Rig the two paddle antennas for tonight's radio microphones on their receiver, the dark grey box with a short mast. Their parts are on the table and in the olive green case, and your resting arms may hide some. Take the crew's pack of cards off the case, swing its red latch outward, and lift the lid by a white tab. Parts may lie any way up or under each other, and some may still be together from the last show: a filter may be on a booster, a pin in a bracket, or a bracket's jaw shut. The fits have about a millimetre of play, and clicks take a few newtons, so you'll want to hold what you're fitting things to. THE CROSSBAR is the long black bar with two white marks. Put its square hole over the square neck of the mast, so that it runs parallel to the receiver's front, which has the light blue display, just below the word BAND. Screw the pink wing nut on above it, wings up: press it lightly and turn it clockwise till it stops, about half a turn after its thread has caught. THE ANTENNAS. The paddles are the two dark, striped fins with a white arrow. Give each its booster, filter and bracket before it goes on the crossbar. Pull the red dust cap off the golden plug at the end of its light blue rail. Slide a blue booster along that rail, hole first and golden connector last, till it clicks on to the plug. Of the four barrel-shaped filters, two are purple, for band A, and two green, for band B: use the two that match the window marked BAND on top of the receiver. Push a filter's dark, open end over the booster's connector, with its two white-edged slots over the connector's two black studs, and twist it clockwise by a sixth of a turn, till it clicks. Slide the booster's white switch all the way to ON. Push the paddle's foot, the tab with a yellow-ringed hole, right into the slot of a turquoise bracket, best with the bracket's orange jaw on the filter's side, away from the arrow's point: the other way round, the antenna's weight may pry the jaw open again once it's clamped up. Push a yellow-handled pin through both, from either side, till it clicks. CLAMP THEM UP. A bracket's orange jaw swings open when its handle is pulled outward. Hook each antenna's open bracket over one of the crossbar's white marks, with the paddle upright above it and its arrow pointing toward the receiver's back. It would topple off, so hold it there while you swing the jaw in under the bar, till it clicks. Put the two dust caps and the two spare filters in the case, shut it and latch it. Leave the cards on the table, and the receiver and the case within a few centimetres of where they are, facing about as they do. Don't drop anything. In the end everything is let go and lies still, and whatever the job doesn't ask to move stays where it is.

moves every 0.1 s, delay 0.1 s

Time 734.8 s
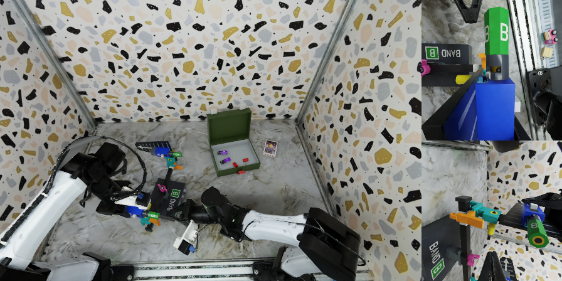C551 R466677318405530513470405498000 L437670318528596491481496402032

hold
hold
hold
hold
hold
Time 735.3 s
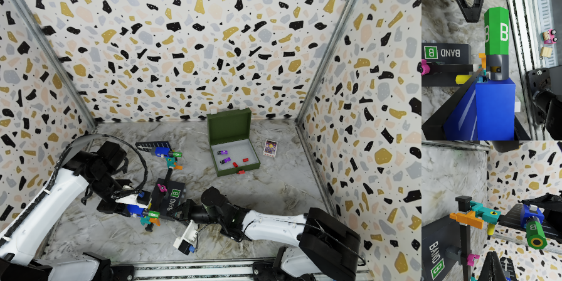C551 R466677318405530513470405498000 L437670318527596490481495402032

hold
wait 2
L498500498502500499490
L497500497504499499490
L497501497504499499490
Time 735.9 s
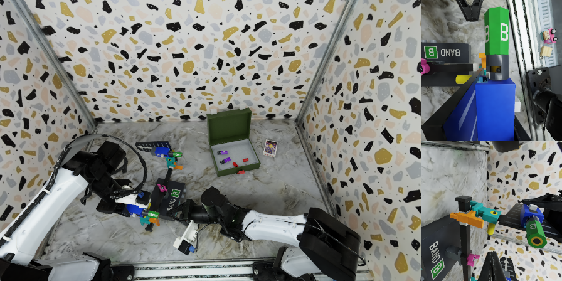C551 R466677318405530513470405498000 L437670318527596490481495402032

L499502497
L500505499
L500506500
L500506500
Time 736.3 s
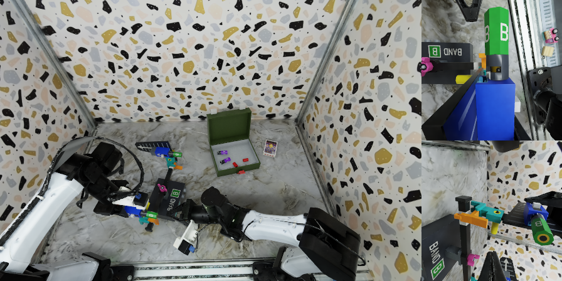C551 R466677318405530513470405498000 L436669318528596493481498402032

L500504501
L501501501
L501500501
hold
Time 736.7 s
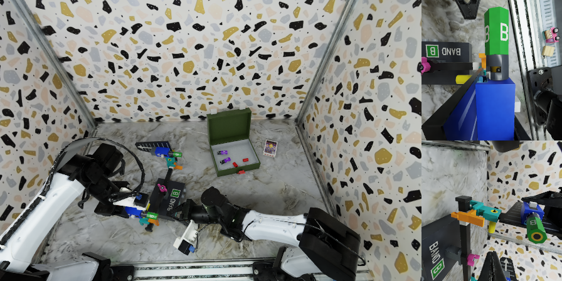C551 R466677318405530513470405498000 L436670318528596493481498402032

hold
hold
hold
L499500501498500500490
L499499502498500501490
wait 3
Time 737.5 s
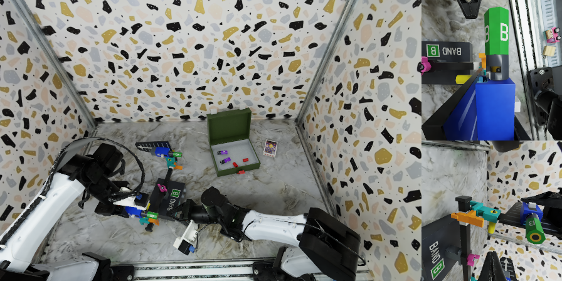C551 R466677318405530513470405498000 L436670318528596493481498402032

L499498501
L499498501
L499498500
hold
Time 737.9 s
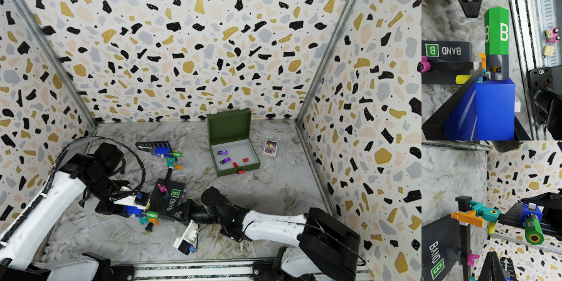C551 R466677318405530513470405498000 L436670318527596492482497402032

hold
hold
hold
hold
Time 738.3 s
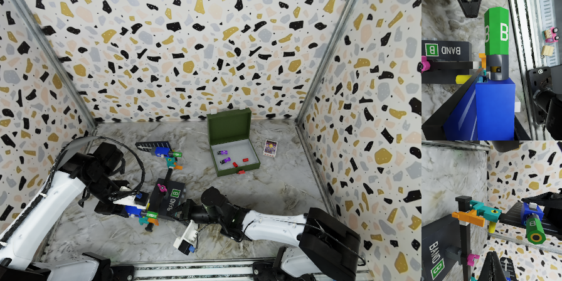C551 R466677318405530513470405498000 L436670318527596492482497402032

hold
L500500502499500501490
L499499503497500501490
L499500502
hold
L499500498
L500500498
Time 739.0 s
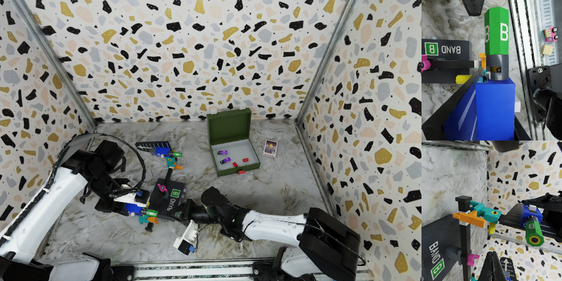C551 R466677318405530513470405498000 L436670319527596490482495402032

hold
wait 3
L498500498502500499490
L496500496505500498490
L496501496504500498490
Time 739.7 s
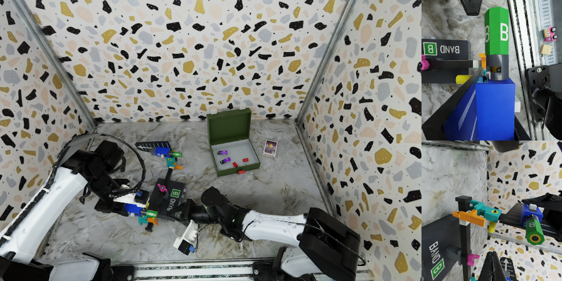C551 R466677318405530513470405498000 L435669319527596490482495402032

L498502496503500498490
L500504499
L501505500
L501504500
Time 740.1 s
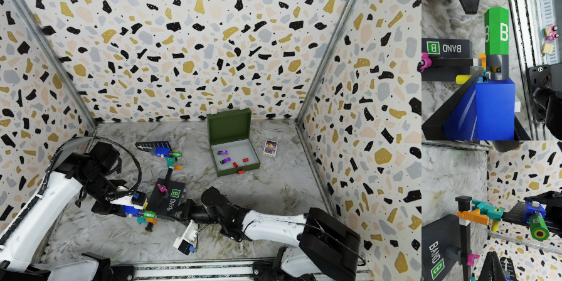C551 R466677318405530513470405498000 L434669318527596493482498402032

L501504500
L501503500
L501502501
hold
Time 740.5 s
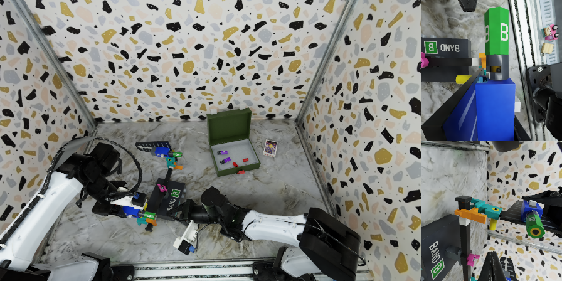C551 R466677318405530513470405498000 L434670318527596492482497402032

L502499500
L502499500
hold
hold
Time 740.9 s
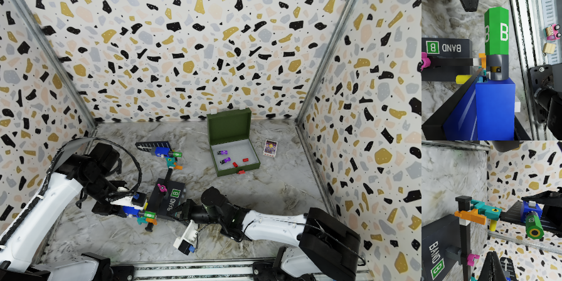C551 R466677318405530513470405498000 L434670318528596493482498402032

hold
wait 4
L504500500
L508500501501500500490
L507500501
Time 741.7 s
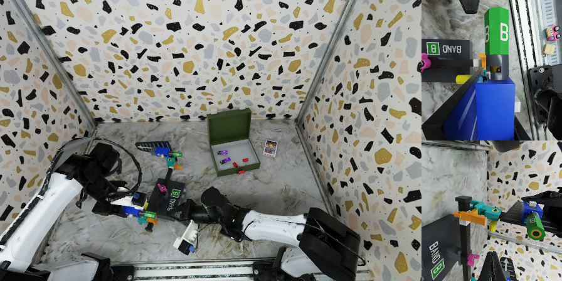C551 R466677318405530513470405498000 L435670318528596493481498402032

L507501502
L507501502
L508501502
L508501502501498500490
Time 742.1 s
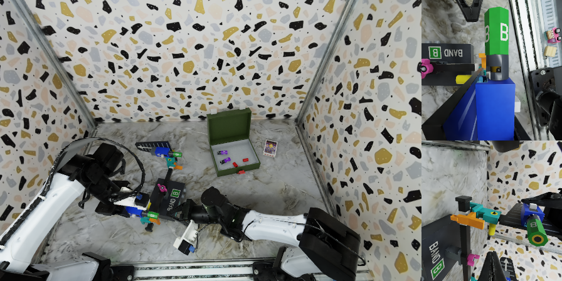C551 R466677318405530513470405498000 L437670318529596494480500402032

L508501503
L508501503
L505501502
L503501503
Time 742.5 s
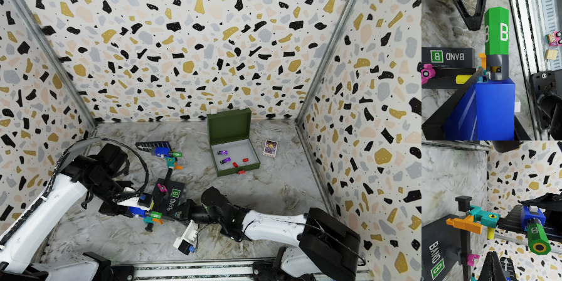C551 R466677318405530513470405498000 L439670318529596494480500402032

L501501503
L501501502
L501501502
L501501502
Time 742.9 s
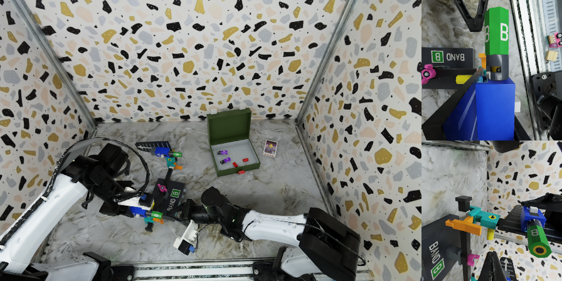C551 R466677318405530513470405498000 L440670318529596495481500402032

L500501502
L500501502
L500502501
hold
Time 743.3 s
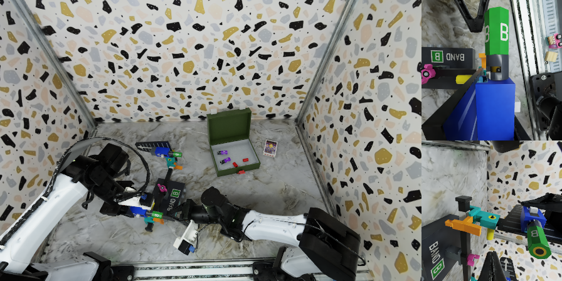C551 R466677318405530513470405498000 L440670318529596495482500402032

hold
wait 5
L500501501501501500490
L501503502502501500490
L503504501
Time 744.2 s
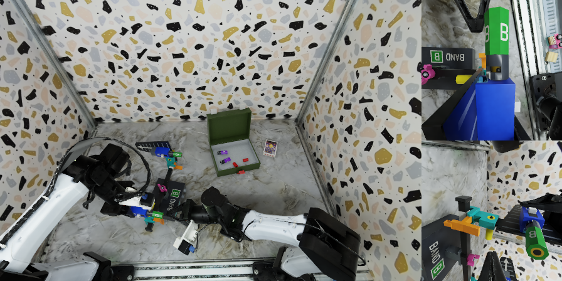C551 R466677318405530513470405498000 L440670318529596494482500402032

L503504501
L502503501
L501503501
L500502501
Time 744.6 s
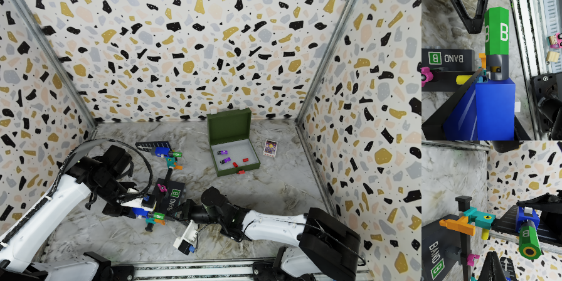C551 R466677318405530513470405498000 L441672318529596494481500402032

L501502502
L501502502
L501502502
L501502502
L501502502
L501502502
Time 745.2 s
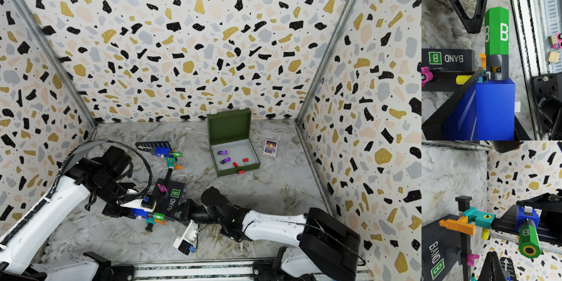C551 R466677318405530513470405498000 L441672318529596495481500402032

L501502502
L501502502
L501502502
L501502502
L501501503
L501501503
R492504500500500501500 L501501503
R484508500500500503500 L501502503
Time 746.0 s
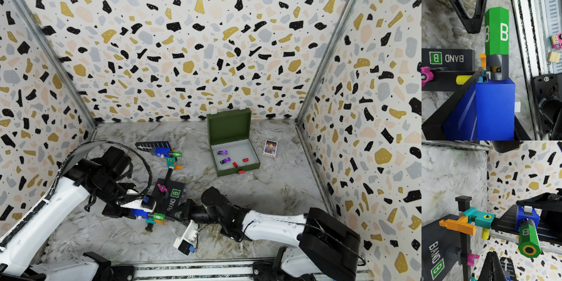C551 R465677318405530513470405498000 L441672318529596496481501402032

R477511500500500504500 L501501502
R474512502501500505500 L501501502
R476503504502501506500 L501501502
R477495506502501506500 L501501502
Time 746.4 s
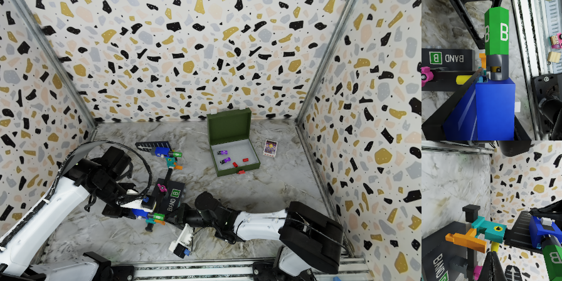C551 R460684317406531511469405499000 L441672318529596496481501402032

R483489506502501506500 L501501502
R489490505502501505500 L501501502
R493498503501501503500 L501501502
R494506502 L501501502
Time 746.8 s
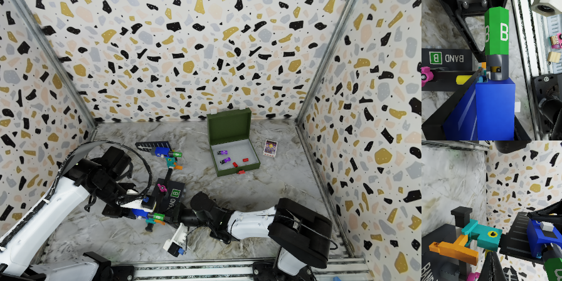C551 R457682318404527512473404497000 L441672318529596496481501402032

R497514501 L501501502
R501518500 L501501502
R504522499 L501501502
R505526498 L501501502
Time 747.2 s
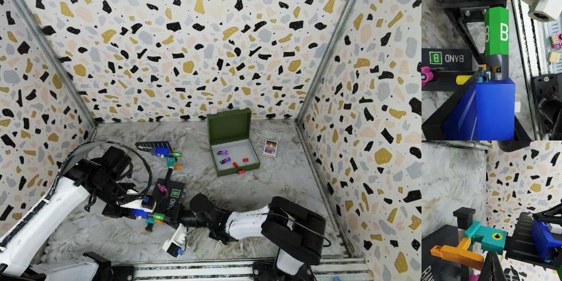C551 R456685318404526513474404497000 L441672318529596496481501402032

R502528499 L500501502
R499529500 L500501502
R497528501 L501501502
R495525501 L501501502
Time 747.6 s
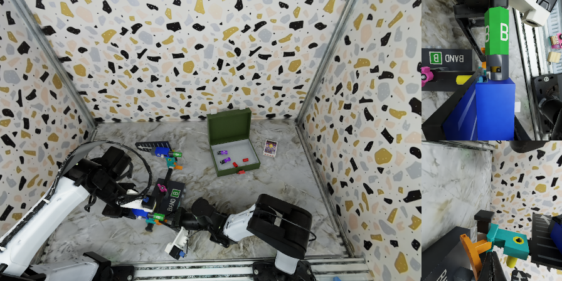C551 R456693318404526513473404497000 L441672318529596496481501402032

R497518499 L501501502
R499513499499500500500 L500501502
R501510498499500499500 L500501502
R502513498498500497500 L501501502
